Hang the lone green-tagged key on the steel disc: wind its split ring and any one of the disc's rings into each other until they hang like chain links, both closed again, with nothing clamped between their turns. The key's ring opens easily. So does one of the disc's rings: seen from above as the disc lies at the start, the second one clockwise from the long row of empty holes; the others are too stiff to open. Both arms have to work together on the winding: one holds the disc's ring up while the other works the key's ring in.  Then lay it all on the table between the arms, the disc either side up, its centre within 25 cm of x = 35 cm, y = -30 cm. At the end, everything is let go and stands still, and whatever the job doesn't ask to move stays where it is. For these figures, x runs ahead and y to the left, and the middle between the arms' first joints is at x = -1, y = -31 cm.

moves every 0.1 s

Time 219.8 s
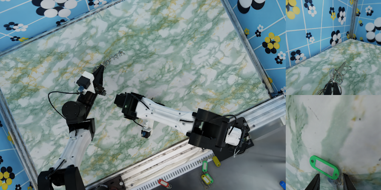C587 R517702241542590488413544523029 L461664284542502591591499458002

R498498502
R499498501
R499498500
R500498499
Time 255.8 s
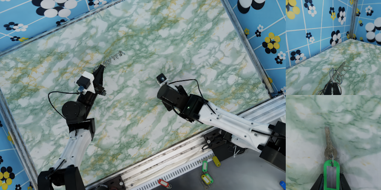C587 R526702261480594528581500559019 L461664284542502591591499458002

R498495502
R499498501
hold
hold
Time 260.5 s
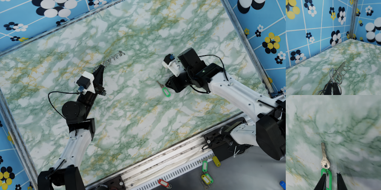C587 R526699271448585487569551551012 L461664284542502591591499458002

R497497494490494509500
R497495490494495506500
R497496489497495505500
R497497491498496504500
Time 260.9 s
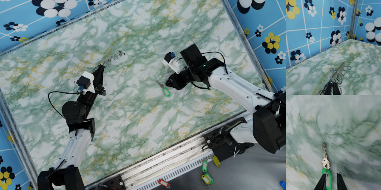C587 R526699271445581481566556550012 L461664284542502591591499458002

R498497493498497503500
R499498493498497502500
R499499494498498502500
R500499495
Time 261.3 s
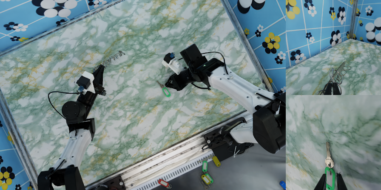C587 R525698270443580479564558550012 L461664284542502591591499458002

R500500497
R501501498
R501501498
R501501498
R501501498
R501501499
R501501498
R501501499
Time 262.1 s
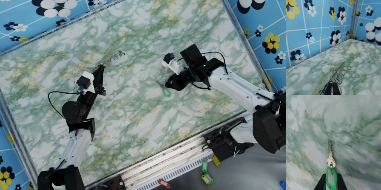C587 R525698269443579478563559550012 L461664284542502591591499458002

hold
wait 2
R499503499
R498505498
R497506498
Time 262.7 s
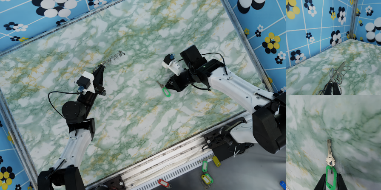C587 R526699268443579477563559550012 L461664284542502591591499458002

R495505500
R495505502
R495506503
R496506503
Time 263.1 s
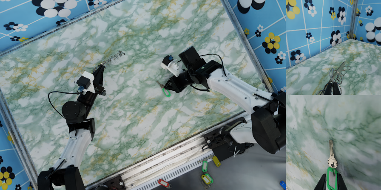C587 R524699268443579478562559551012 L461664284542502591591499458002

R497506503
R498506502
R499506502
R499505502
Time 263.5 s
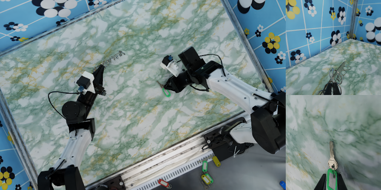C587 R524700268443579478562559551012 L461664284542502591591499458002

R499505502
R499504502
R500503502
R500501502
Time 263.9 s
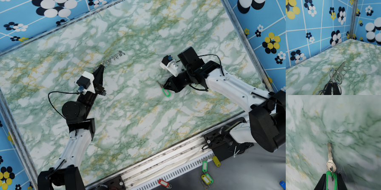C587 R524701268443579478563560550012 L461664284542502591591499458002

hold
hold
hold
R500500501501500499488
R500500500501500499488
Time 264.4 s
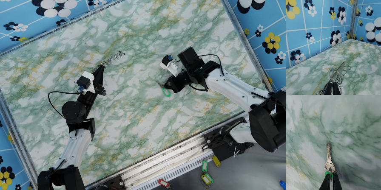C587 R524701268443579478563559550003 L461664284542502591591499458002

hold
hold
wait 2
R501485500
R501470500
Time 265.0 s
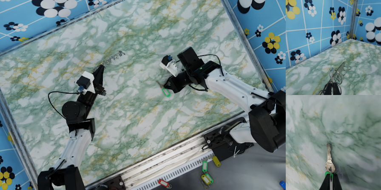C587 R524701268444580478564558550003 L461664284542502591591499458002

R493458503506496504498
R484449505513492509498
R477448506517489513498
R475452505519487514498
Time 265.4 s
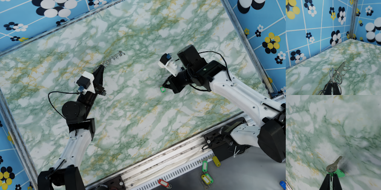C587 R520690268441579482558556559003 L461664284542502591591499458002

R474455507520486515498
R472455508521486516498
R468454511523485517498
R466452512524485518498
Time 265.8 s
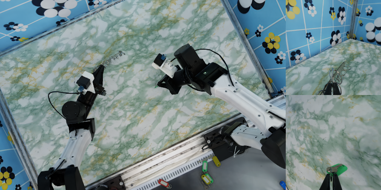C587 R514682269436575487544551574003 L461664284542502591591499458002

R464452513525484519498
R464453513525484519498
R462454513525484520498
R461455513525484520498
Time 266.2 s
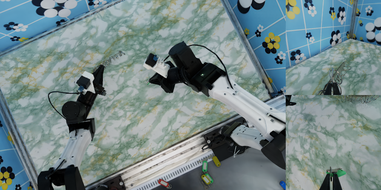C587 R505674272428569492528539588003 L461664284542502591591499458002

R459459513524484520498
R458462513524484520498
R457468513523483519498
R457470513523483519498
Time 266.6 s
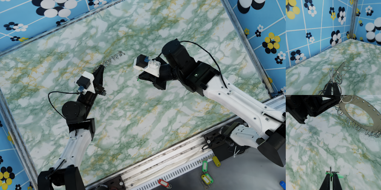C587 R494668275421561495512524596003 L461664284542502591591499458002

R455470514524483519498
R454469513524483520498
R456471513524484520498
R460473511522485518498
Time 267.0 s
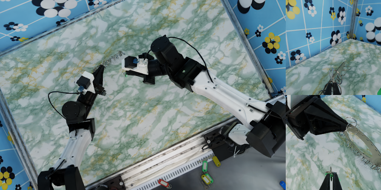C587 R483665278415552494497507600003 L461664284542502591591499458002

R466475510519486517498
R475476506514489513498
R479477505513491512498
R481479504511492511498
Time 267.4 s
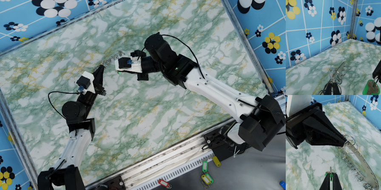C587 R476664280412546493489495599003 L461664284542502591591499458002

R480481504511492511498
R482483504510492510498
R483483503509492510498
R484482503509493510498
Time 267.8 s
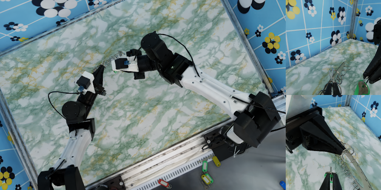C587 R473664282410543492486489598003 L461664284542502591591499458002

R484482503509493510498
R485483502508493509498
R487483502507494508498
R490483501506495507498
